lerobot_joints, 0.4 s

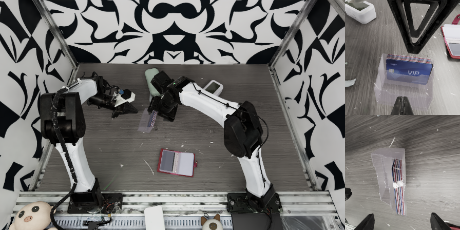R joints 44 126 110 -55 -12 60, 341 74 107, 9 38 -92, -22 -89 -39, 64. L joints 5 120 85 -63 58 101, 367 177 99, -5 -86 -51, -100 5 1, 0. Camera -93 18 839, 51 -1 -86, 0 -100 1
{"right_j1.pos": 44.0, "right_j2.pos": 125.7, "right_j3.pos": 109.7, "right_j4.pos": -54.5, "right_j5.pos": -11.9, "right_j6.pos": 59.5, "right_grip.pos": 71, "left_j1.pos": 4.8, "left_j2.pos": 120.4, "left_j3.pos": 84.6, "left_j4.pos": -62.5, "left_j5.pos": 58.5, "left_j6.pos": 101.4, "left_grip.pos": 0}

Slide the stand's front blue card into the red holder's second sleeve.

{"right_j1.pos": 43.8, "right_j2.pos": 125.8, "right_j3.pos": 111.2, "right_j4.pos": -54.1, "right_j5.pos": -13.2, "right_j6.pos": 59.3, "right_grip.pos": 69, "left_j1.pos": 4.8, "left_j2.pos": 120.4, "left_j3.pos": 84.6, "left_j4.pos": -62.5, "left_j5.pos": 58.5, "left_j6.pos": 101.4, "left_grip.pos": 0}
